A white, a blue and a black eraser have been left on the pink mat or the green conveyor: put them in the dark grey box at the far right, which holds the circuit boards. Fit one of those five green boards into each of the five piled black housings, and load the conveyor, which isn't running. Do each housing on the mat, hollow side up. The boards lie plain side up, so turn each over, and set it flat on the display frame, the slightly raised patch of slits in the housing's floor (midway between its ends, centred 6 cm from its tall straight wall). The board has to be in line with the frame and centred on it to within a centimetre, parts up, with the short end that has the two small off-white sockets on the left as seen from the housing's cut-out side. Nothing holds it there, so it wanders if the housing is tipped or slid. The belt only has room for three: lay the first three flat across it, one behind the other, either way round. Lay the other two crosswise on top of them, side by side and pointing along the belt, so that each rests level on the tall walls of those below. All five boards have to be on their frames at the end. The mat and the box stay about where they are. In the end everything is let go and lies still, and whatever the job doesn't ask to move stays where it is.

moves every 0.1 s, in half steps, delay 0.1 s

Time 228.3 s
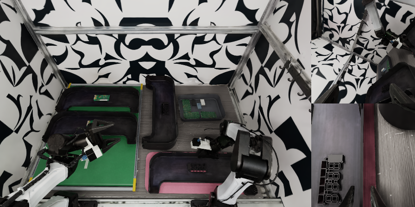C553 R557723336444583494502509600023 L464655333596486523523589459072

R494494501
R494494499
R494488499
R494480499
R494460499
R494440501
R494426515500508502500
R495422523500514500500
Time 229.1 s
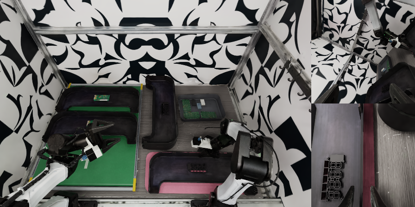C553 R557719337444583494502508600023 L464655333596486523523589459072

R491436541494526499500
R491452556490538497500
R489466572488546498500
R489478582487550496500
R491490566488542498500
